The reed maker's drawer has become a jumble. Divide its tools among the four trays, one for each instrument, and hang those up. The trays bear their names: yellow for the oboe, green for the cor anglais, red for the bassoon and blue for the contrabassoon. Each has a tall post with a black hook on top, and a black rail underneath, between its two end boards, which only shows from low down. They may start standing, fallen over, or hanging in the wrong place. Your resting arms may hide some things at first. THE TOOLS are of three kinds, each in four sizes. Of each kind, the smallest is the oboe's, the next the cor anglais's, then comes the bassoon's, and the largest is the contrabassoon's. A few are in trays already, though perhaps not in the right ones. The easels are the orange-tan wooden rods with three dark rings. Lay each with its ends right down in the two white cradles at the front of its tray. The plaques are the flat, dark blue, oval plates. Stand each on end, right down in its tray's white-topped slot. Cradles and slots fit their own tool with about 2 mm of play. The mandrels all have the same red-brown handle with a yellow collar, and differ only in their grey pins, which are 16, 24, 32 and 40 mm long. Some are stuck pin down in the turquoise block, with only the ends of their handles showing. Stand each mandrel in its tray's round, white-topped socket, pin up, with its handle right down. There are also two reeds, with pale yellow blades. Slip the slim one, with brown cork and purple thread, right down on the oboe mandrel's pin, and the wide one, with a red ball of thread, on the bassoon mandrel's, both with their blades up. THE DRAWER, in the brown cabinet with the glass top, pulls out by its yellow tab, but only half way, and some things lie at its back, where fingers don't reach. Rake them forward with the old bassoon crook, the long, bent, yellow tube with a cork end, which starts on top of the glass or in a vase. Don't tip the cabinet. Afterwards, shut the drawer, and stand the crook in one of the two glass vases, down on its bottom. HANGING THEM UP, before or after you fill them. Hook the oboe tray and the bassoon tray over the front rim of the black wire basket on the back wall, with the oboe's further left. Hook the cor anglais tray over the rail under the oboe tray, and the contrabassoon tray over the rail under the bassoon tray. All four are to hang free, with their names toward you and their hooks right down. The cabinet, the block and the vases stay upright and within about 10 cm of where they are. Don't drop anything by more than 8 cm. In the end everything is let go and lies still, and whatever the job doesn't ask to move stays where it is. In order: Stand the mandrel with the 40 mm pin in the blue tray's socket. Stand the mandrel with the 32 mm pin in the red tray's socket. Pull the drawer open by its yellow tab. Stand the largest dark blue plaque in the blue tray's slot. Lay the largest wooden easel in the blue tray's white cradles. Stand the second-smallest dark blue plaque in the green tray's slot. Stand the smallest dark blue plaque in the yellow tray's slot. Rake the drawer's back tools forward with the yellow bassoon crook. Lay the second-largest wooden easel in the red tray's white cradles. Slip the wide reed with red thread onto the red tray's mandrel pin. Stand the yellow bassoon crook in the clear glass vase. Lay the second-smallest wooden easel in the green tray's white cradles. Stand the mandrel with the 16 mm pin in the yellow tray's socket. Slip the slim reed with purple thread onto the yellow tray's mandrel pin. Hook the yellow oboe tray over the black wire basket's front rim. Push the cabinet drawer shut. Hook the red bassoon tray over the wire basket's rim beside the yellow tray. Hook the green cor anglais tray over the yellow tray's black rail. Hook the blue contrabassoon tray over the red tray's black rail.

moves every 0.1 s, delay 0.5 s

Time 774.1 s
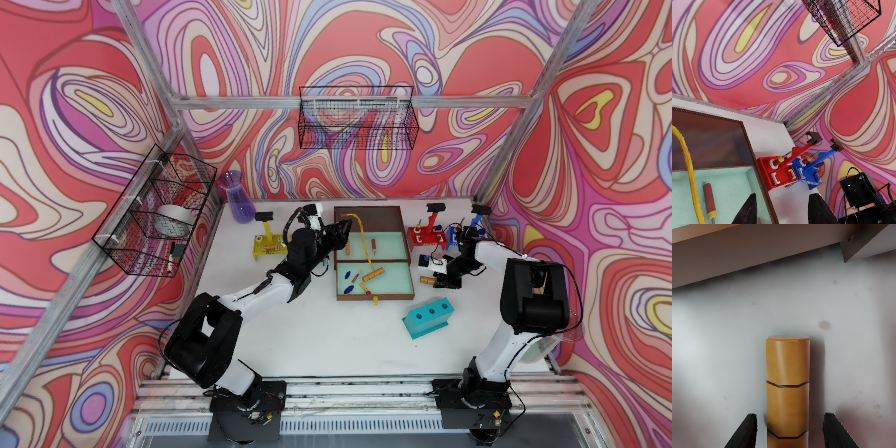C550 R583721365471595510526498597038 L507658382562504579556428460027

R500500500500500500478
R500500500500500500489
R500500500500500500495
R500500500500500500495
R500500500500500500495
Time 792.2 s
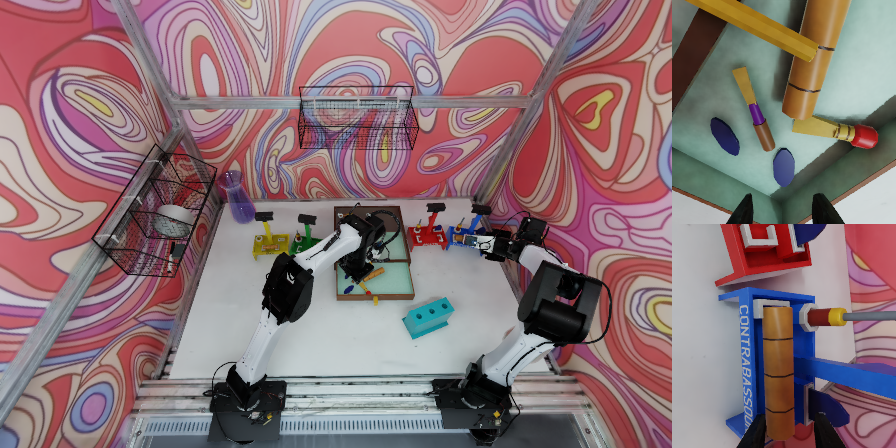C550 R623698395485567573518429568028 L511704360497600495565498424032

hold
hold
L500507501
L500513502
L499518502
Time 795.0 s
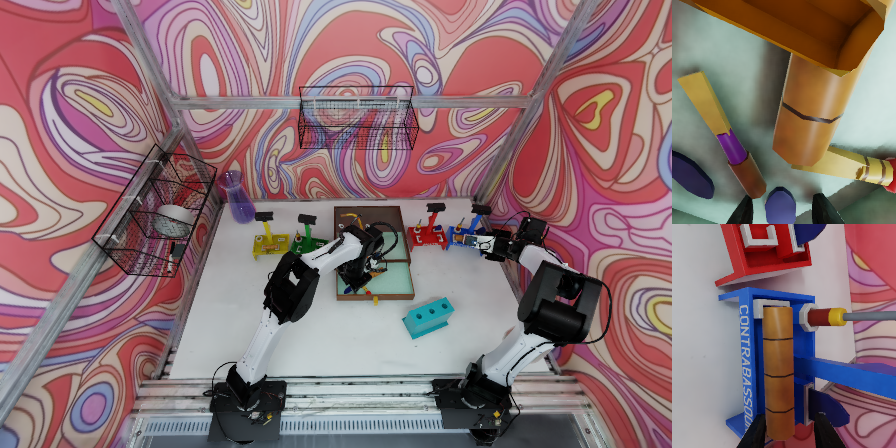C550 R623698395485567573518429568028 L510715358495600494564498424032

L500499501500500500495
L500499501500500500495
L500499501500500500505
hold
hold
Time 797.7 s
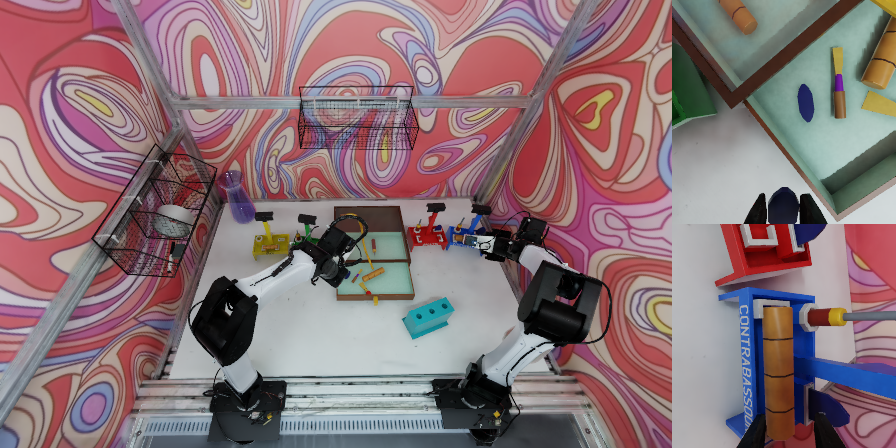C550 R623698395485567573518429568028 L494698363519589541580510441017

L495465528532492480500
L495463529533492480500
L494461529533492480500
L495459529533492480500
L495459528532492481500
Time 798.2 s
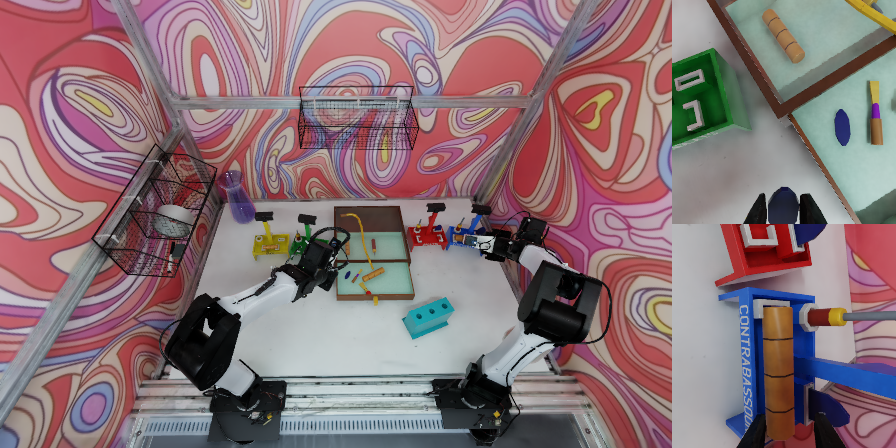C550 R623698395485567573518429568028 L489699367525573563587512452017

L496463526530493483500
L495466523528494484500
L495465521526494485500
L495464519525495485500
L495464518524495486500
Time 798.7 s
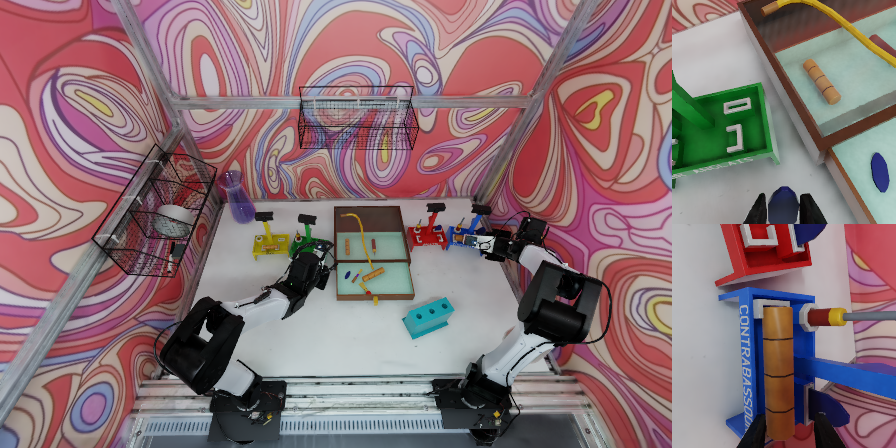C550 R623698395485567573518429568028 L484698375528548583593509464017

L494466516523496487500
L494468514522496488500
L494468513521496488500
L497471515518497490500
L499473518515498491500
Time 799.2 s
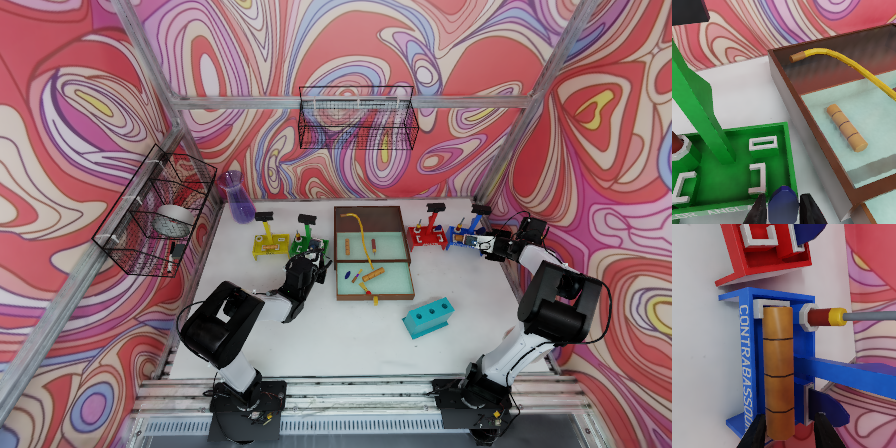C550 R623698395485567573518429568028 L482697383526528592596504472017

L502474520512498493500
L505474519510499494500
L505477515508500495500
L503481510507500496500
L502486507505500497500
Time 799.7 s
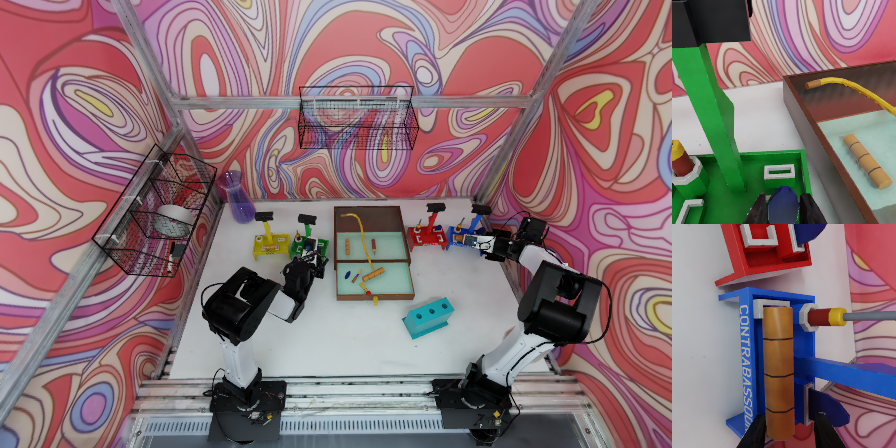C550 R623698395485567573518429568028 L480698389523517596597501476017

L503490506504501497500
L503491507503501497500
L503491507503501498500
L503492507502501498500
L504491504503501498500
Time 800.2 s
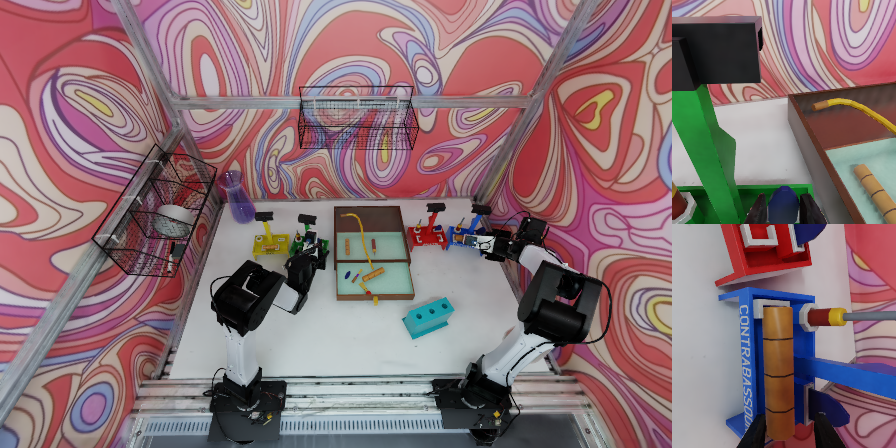C550 R623698395485567573518429568028 L481696394522513597597499477017

L504490502503502498500
L503488500504502497500
L503487500504502497500
L503486500505501497500
L504486500505501497500
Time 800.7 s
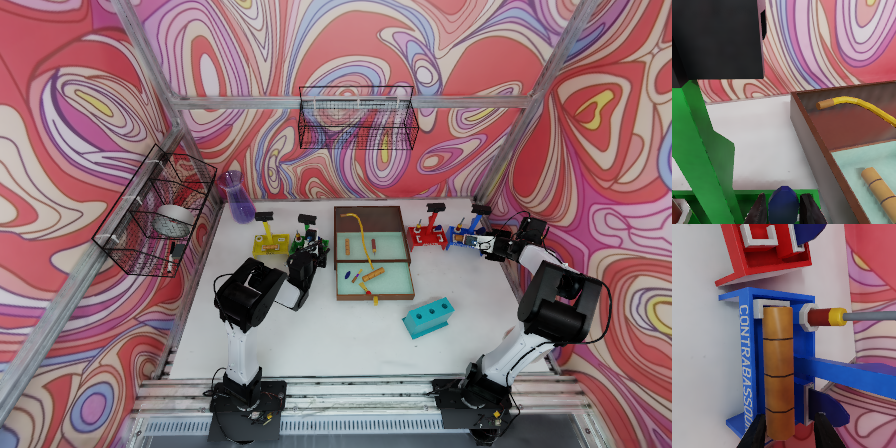C550 R623698395485567573518429568028 L481698397521516596598499478017

L504486500505501498500
L503486500505501498500
L503488500504501498500
L503490500503501499500
L502493500
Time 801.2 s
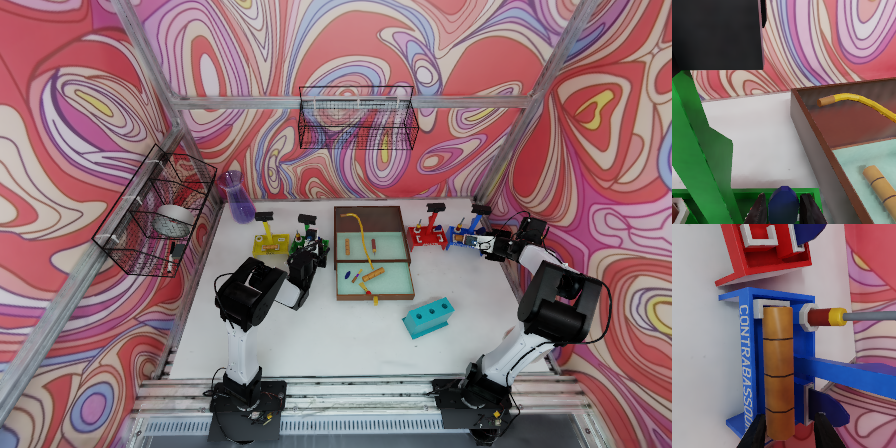C550 R623698395485567573518429568028 L481698397522516596598499478017

L501495500
L500495500
L500496500
L500496500
L500497500
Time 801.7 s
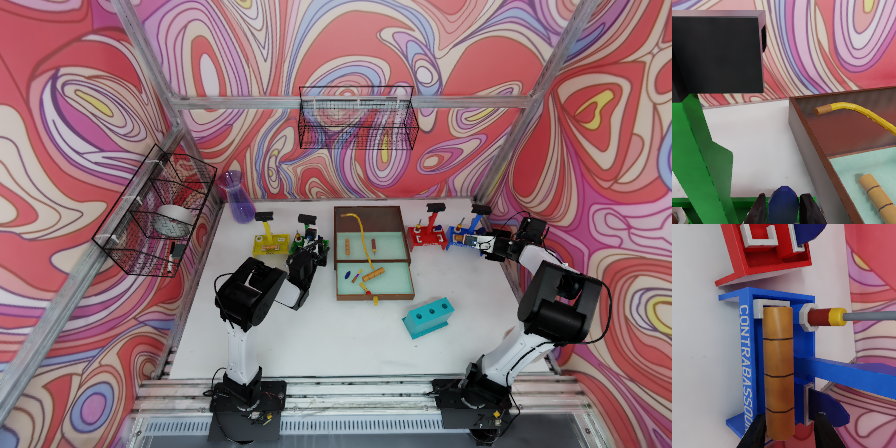C550 R623698395485567573518429568028 L482696397522513597597498478017

L500497500
hold
hold
hold
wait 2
L501506499501500500500
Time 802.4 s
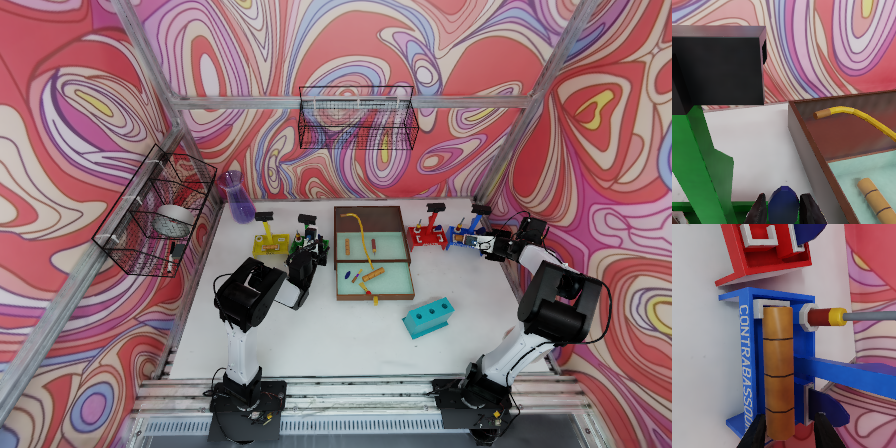C550 R623698395485567573518429568028 L482695397523512597597498478017

L501511499502499500500
L501512499
L501518499
L501521498
L500519498
L500519498
L500518498
L500517498
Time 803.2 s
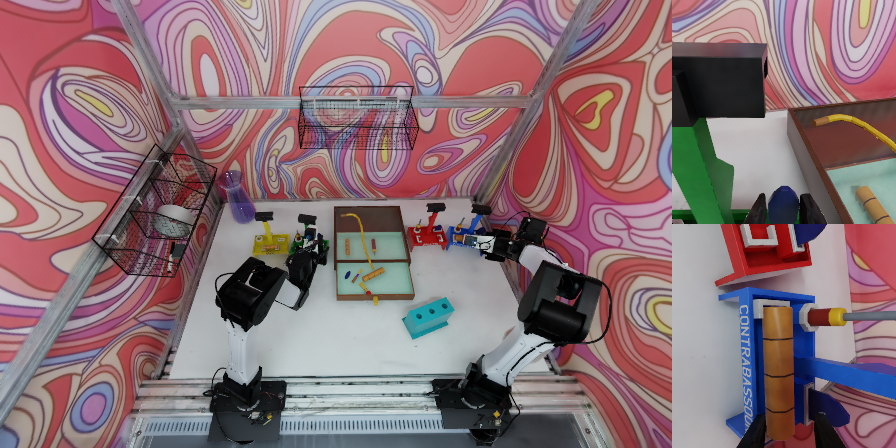C550 R623698395485567573518429568028 L482695398523508597597497477017

L500516499
L500516499
L500517500
L500515501
L500510501
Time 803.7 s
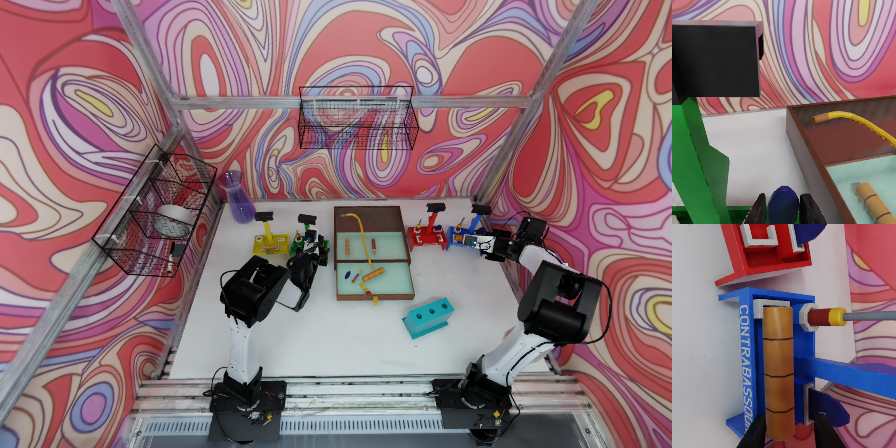C550 R623698395485567573518429568028 L482696398523507597597497477017

L499511500
L499510500
L499510500
L499510499
L499511499
